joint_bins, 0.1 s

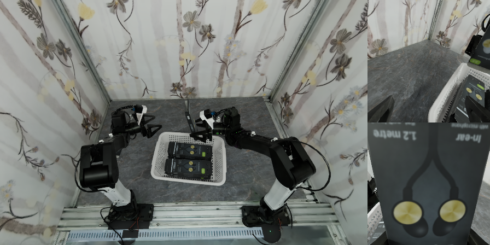R joints 26 99 56 30 -60 -6, 323 23 215, 5 99 -12, 99 -6 -10, 70. L joints 11 93 46 24 69 5, 386 212 187, 47 -87 -16, -83 -49 27, 94. Camera -155 44 883, 61 3 -79, 2 -100 -2

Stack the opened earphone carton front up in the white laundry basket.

129 124 129 115 133 121 161 133 129 131 112 123 137 255
